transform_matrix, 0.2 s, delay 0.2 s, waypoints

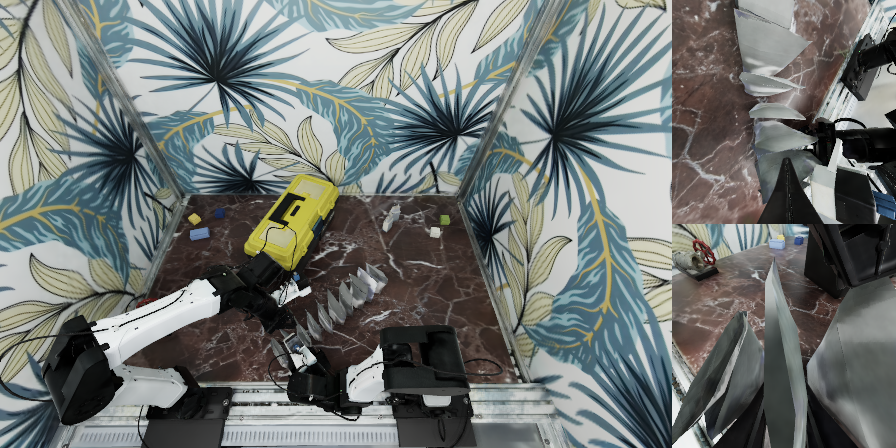R 114 46 37, 66 54 -52, 64 -77 0, 32. L 158 50 134, -10 -53 -84, -76 -51 41, 0. Camera -118 -58 894, 62 -1 -78, -1 -100 0
right matrix: 0.400 0.636 0.660 0.114 0.330 -0.772 0.544 0.046 0.855 0.001 -0.518 0.037; gripper: 0.032
left matrix: 0.641 -0.761 -0.100 0.158 -0.683 -0.507 -0.526 0.050 0.350 0.405 -0.845 0.134; gripper: 0.000

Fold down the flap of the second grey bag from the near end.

right matrix: 0.399 0.625 0.671 0.114 0.327 -0.781 0.533 0.046 0.857 0.007 -0.516 0.037; gripper: 0.005
left matrix: 0.639 -0.763 -0.097 0.157 -0.685 -0.506 -0.524 0.053 0.351 0.401 -0.846 0.129
